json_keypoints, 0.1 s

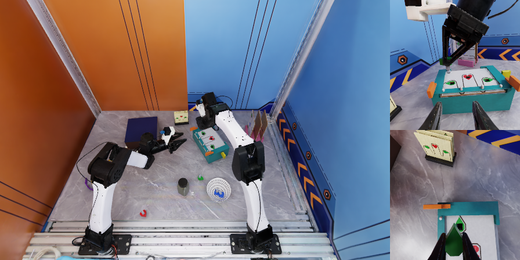R 524 -101 156, 46 25 -85, 43 -90 -3, 19. L 456 5 134, 42 -91 2, -90 -42 -9, 37. Camera -134 -58 879, 65 0 -76, 0 -100 0
{"right": {"points": [468.4, -130.8, 258.2, 515.7, -83.7, 156.6, 532.5, -118.9, 155.5]}, "left": {"points": [405.1, 113.4, 132.1, 429.8, -7.5, 131.5, 481.6, 16.7, 136.6]}}

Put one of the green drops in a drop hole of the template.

{"right": {"points": [474.3, -134.8, 254.0, 523.2, -97.1, 150.3, 534.7, -121.2, 150.4]}, "left": {"points": [405.1, 113.4, 132.2, 429.3, -7.7, 131.7, 482.0, 16.9, 137.0]}}
